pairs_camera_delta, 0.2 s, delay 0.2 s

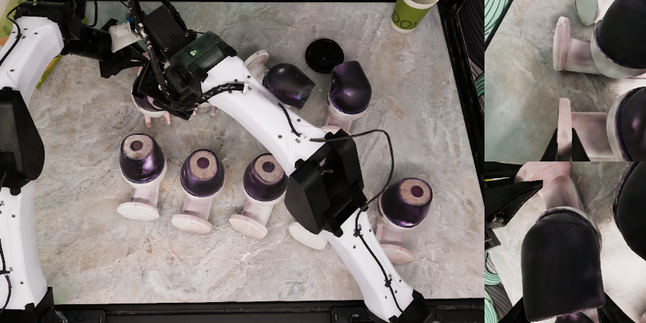R -163 -116 814, -48 15 87, 84 38 40, 63. L -206 -215 897, 67 7 74, 20 94 -27, 12. Camera 828, 2 -37 -93

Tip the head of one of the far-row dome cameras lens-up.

R: position x=+1 y=-7 z=-11 rotation rx=+6.2 ry=-1.5 rz=-3.7 grip=+14 | L: position x=+1 y=+3 z=+1 rotation rx=-1.4 ry=+0.0 rz=+0.3 grip=-12
